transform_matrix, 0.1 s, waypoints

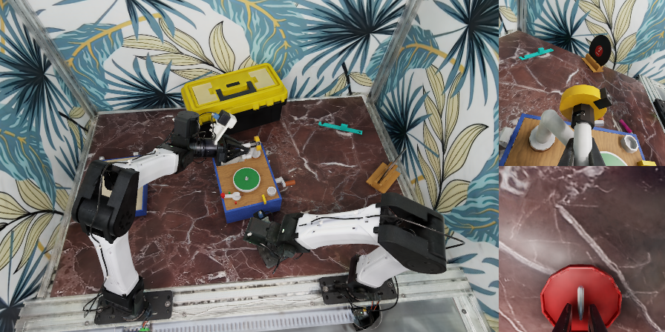R 115 -85 17, 16 9 -98, 42 -91 -2, 17. L 386 -22 176, 6 -97 -25, -92 -16 37, 13. Camera -139 -7 882, 55 -3 -84, -8 -100 -1
right matrix: 0.895 0.417 0.159 0.115 0.407 -0.909 0.091 -0.085 0.182 -0.017 -0.983 0.017; gripper: 0.017
left matrix: 0.394 -0.917 0.065 0.386 -0.206 -0.156 -0.966 -0.022 0.896 0.367 -0.250 0.176; gripper: 0.013

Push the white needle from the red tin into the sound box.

right matrix: 0.894 0.422 0.152 0.115 0.412 -0.906 0.094 -0.085 0.177 -0.021 -0.984 0.018; gripper: 0.005
left matrix: 0.396 -0.916 0.070 0.386 -0.205 -0.162 -0.965 -0.021 0.895 0.368 -0.252 0.176; gripper: 0.000
